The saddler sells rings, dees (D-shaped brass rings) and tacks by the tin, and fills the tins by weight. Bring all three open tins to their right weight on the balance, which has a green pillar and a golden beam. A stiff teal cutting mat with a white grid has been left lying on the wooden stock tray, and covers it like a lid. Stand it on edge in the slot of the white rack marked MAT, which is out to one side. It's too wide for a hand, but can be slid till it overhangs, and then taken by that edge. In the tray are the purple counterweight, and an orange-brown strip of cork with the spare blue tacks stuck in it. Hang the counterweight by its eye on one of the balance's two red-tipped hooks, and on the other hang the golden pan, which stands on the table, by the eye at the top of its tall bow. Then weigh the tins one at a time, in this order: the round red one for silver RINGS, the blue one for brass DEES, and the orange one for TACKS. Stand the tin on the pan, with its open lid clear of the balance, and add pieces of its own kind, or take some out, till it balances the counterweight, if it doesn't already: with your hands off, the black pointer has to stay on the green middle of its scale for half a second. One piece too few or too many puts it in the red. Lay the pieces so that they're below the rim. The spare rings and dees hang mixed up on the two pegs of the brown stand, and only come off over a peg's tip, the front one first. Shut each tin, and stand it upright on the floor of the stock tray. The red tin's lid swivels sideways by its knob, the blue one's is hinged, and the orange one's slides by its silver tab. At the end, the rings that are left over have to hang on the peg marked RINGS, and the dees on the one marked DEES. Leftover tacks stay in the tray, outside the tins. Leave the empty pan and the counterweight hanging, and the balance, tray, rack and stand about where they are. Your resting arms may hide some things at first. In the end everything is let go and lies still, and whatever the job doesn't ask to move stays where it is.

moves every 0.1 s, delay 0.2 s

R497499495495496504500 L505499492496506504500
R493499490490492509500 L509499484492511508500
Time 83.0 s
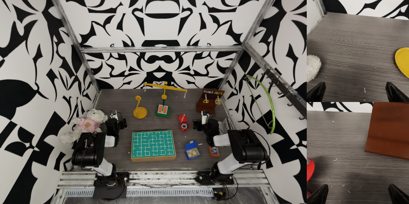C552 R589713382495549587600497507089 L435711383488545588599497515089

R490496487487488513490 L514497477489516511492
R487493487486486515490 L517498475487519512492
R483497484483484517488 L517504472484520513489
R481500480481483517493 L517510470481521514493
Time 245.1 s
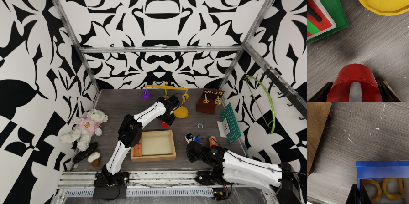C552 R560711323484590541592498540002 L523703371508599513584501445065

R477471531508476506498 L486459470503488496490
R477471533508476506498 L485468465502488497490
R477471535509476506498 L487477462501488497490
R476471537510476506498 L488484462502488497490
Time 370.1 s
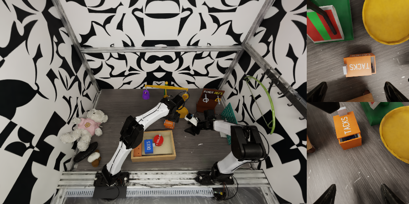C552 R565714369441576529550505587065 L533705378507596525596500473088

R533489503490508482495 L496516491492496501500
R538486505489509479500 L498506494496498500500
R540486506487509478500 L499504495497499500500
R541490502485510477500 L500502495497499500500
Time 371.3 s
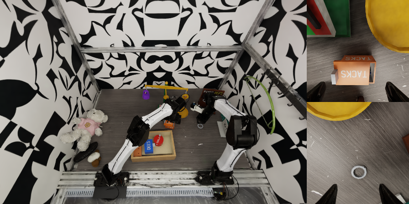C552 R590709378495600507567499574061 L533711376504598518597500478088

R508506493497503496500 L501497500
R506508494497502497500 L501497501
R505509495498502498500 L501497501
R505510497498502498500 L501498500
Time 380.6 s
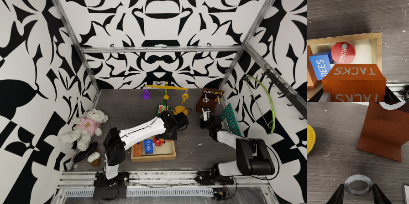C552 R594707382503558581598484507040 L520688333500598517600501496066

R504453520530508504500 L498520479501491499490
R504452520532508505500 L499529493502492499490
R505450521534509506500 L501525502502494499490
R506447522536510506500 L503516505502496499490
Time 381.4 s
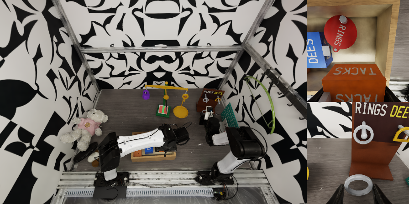C552 R597699391515520597599494487040 L520695323501598518600498504066

R504449520522503503500 L498505502
R503457518517502502500 L498504501
R503467516512501501500 L499502500
R502475515509501501500
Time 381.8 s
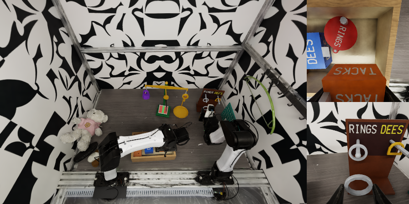C552 R598693396517507598599497483040 L519696324500598519600499505066

R502477515508501501500
R502479515507501501500
R502480512507501501500
R502481509506501501500
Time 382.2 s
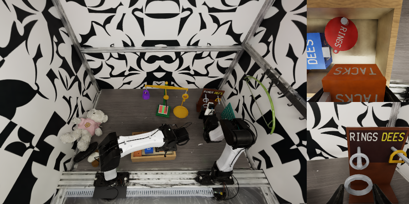C552 R598691399517504598599498483040 L519696324500598519600499506066

R502482507506501501500
R502481506506501501500
R502481506506501500500
R502481506506501500500
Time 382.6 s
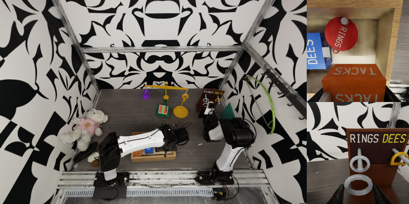C552 R598691399517504598599498483040 L519696324500598519600499506066

R502483505505501500500
R502488502504501500500
R502491500
R502492500
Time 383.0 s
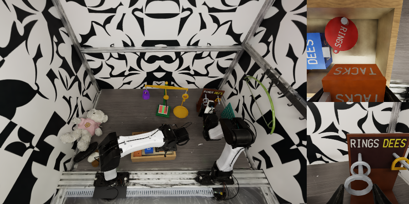C552 R598689401517502599599499483040 L519696324500598519600499506066

R502492500
R501492500
R500493500
R500495500
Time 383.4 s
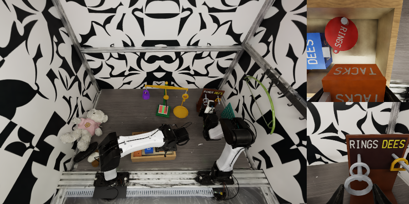C552 R598688401518501598598499482040 L519696324500598519600499506066

R500498500
hold
hold
hold
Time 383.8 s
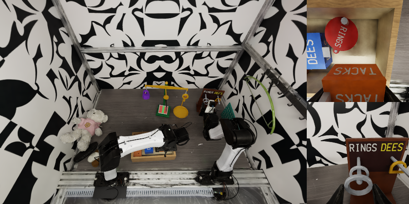C552 R598687401518499598598500482040 L519696324500598519600499506066

R501501502 L498511499495501501490
R502502504499499500500 L496521497490501501490
R502502507498499500500 L497529497490500500490
R501504508497499500500 L499529496493500499490
R498508506496499500500 L504518496496501498490
R498510503496499500500 L507514497497501496490
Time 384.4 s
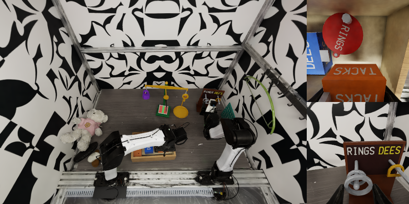C552 R600685403519498598598500481040 L517704324496599513600503507066

R498510501496499500500 L508512498498501496490
R498510501496499500500 L505514497498501497490
R498510501496499500500 L504510497498501498490
R498510501496499500500 L505509498498501498490
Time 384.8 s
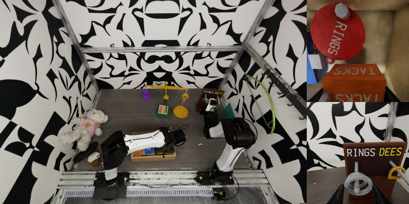C552 R600685403519498598598500481040 L517709324497599513600502507066

R498509501497499500500 L505508498498501498490
R498507501 L504509497498501498490
R498505501498499500490 L503508497497501498490
R498505501 L503507497497501498490
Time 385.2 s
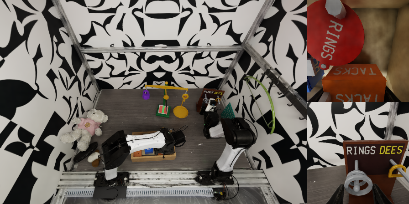C552 R600686403519500598598499481040 L518712324498599513600501507066

R499504501499499500504 L503507497497501498490
R499503500 L502505497
R499502500 L502503497
R500502500500500501490 L502501497498501499514
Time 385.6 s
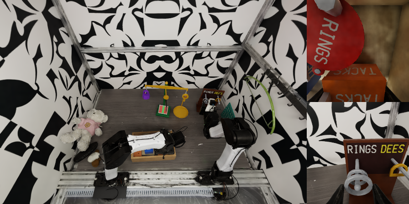C552 R599686403518501598598499482040 L518714324499599513600501506066

L502501497498501499511
R500501500500500500504 L502501497498501499508
L501501497
R500498500501500500490 L501501497
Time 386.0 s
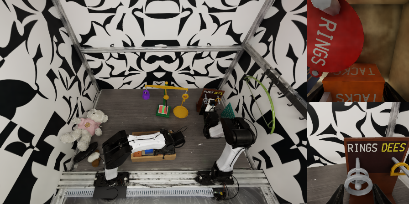C552 R599687403518502598598499482040 L518714324499599513600500506076

L500501497
R500499500500500500504 L500500498
hold
R500498500501500500490
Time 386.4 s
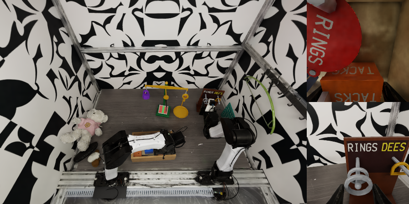C552 R599687403518502598598499482040 L518714323500599512600500505076

hold
R500498500501500500504
hold
R500499500500500500490
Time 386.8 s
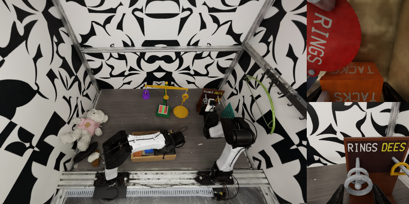C552 R599687403518501598598499482040 L518714323500599511600499505076

hold
R500499500500500500504
R500502504 L498490501
R501504508499500500490 L497479502
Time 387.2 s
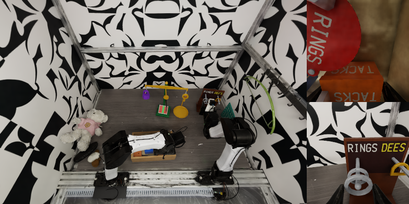C552 R599687403518501598598499482040 L518714323500599511600499505076

R501506510 L497465504
R501508510499500500504 L499454505
R502508507 L493453509503507497500
R502507505498500500490 L484456512505515496500
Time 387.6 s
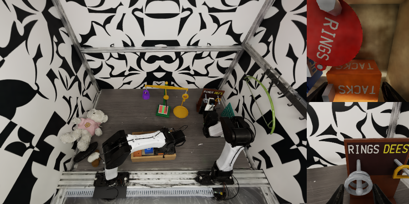C552 R599688406518501598598499482040 L519708324499599510600500506076

R502503503 L474462517507521496500
R502502502500500500504 L471468521509525496500
R502503501 L468474521510527497500
R502504500499500500490 L469477523511529497500
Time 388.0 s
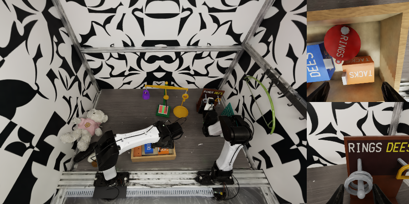C552 R599689407517501598598499483040 L512696330507599515599495488076

R503502500 L472477524512530496500
R503502500499501500504 L475475524512530495500
R502502500 L478475524513531494500
R501502500499500500490 L479475523513531494500
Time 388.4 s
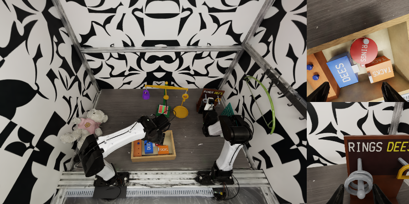C552 R599689407517502598598499483040 L500690337513597520593495464076

L489482516510524496500
R501502500499500500504 L492483514510523496500
L493485513510522496500
R500502500499500500490 L492483514510520494500
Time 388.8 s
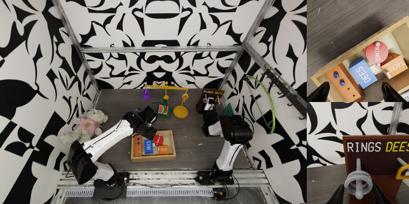C552 R600689407518502598598499483040 L493686342519596523585496447076

L495484512509515495500
R499502500499500500504 L499485510509514495500
L500487509508513495500
R500500500500500500490 L499486510508511495500
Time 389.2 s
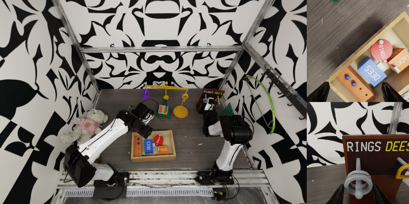C552 R600690407518502598598499483040 L489683346524594523575497434076

L499486509508510495500
R500499500500500500504 L501486508508510495500
L501486508508509495500
R500499500501500500490 L500486509508508494500
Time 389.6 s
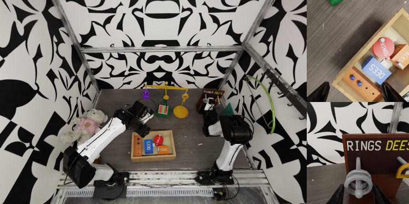C552 R600690407518503598598499483040 L487682347527593524570498429076

L502486508507507494500
R500498500501500500504 L504487507506505495500
L506488505506504495500
R500499500501500500490 L507488505506503495500
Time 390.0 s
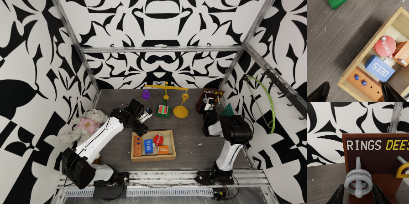C552 R600690407518503598598499483040 L485682348529593524566498425076

L506489505505502495500
R500499500501500500504 L506489505505501495500
L505490505505501496500
R499499500500500500490 L504492504504501497500
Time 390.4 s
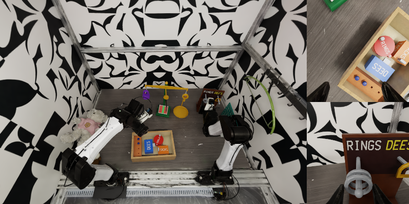C552 R600690407518503598598499483040 L485681349531592524565498424076

L502495503
R500500500500500500504 L501498502
hold
R500500500500500500490
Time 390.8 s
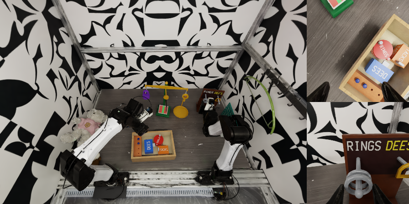C552 R600690407518502598598499483040 L486679350534590527564499423076

hold
R500500500500500500504
R500500500500500500514
R500500500500500500510
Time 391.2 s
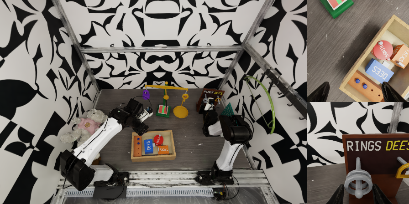C552 R600690407518502598598499483040 L486679350534590527564499423076

R500500500500500500506
hold
hold
hold
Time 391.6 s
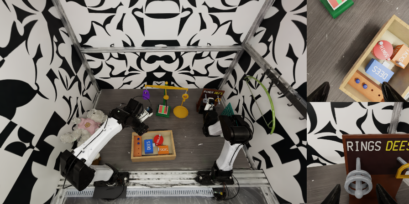C552 R600690407518502598598499483051 L486679350534590527564499423076

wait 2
R498496491
R497492483
R495492472
R495491467
R495493470
R494495474
R496495478
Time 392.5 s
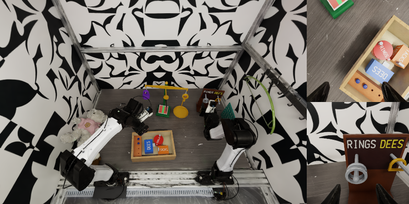C552 R599688398517503598599499483051 L486679350534590527564499423076

R497495481
R498494487
R497495488
R497495488
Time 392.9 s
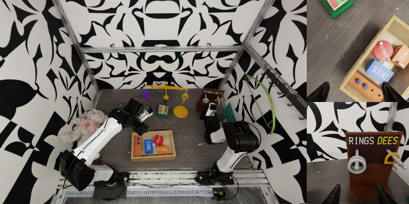C552 R598688394517503598598499483051 L486679350534590527564499423076

R497496486
R498495486
R498495486
R498496489
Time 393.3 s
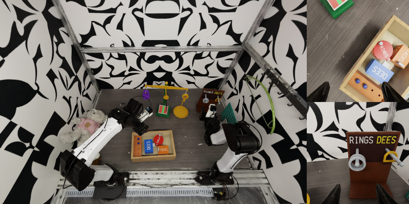C552 R598688392517503598598499483051 L486679350534590527564499423076

R498496492
R498497494
R499497494
R499497494
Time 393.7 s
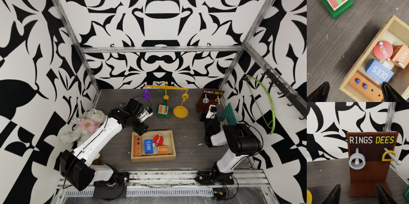C552 R597688390517503598598499483051 L486679350534590527564499423076

R499497494
R499497496
R499498498
hold
hold
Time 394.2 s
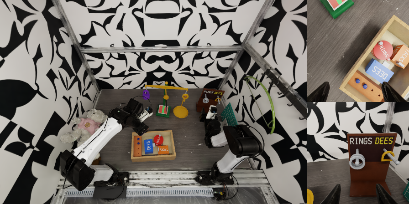C552 R597687389518502598598499482051 L486679350534590527564499423076

hold
hold
hold
hold
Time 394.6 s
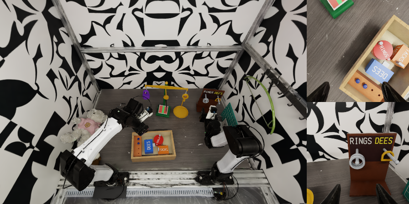C552 R597687389518502598598499482051 L486679350534590527564499423076

hold
hold
hold
hold
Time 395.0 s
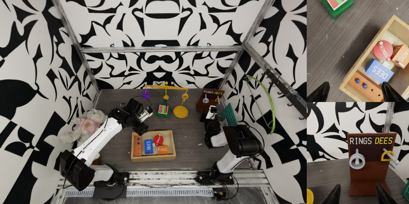C552 R597687389518502598598499482051 L486679350534590527564499423076

hold
hold
hold
hold
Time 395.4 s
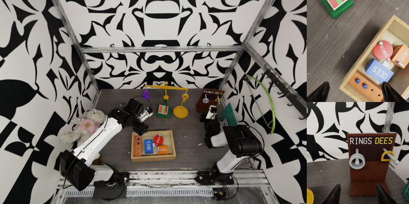C552 R597687389518502598598499482051 L486679350534590527564499423076

hold
